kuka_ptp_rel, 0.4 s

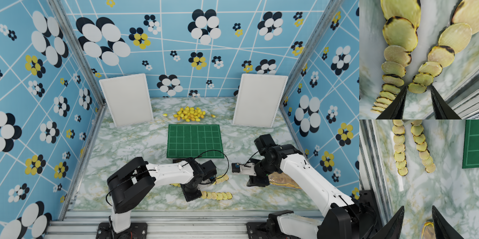R joints 11 70 49 -64 -14 -74, 187 -226 93, 2 25 -97, 100 -9 0, 52. L joints -61 106 66 -50 0 7, 151 27 13, -2 2 -100, -93 -36 1, 45. Camera -114 62 882, 62 1 -78, 0 -100 -1

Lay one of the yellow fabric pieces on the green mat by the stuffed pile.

R: PTP_REL {A1 0.52, A2 -0.57, A3 -0.22, A4 -0.27, A5 -0.05, A6 0.07}
R: GRIP(44.9)
L: PTP_REL {A1 0.30, A2 -1.23, A3 0.28, A4 -0.16, A5 0.03, A6 0.36}
L: GRIP(23.3)
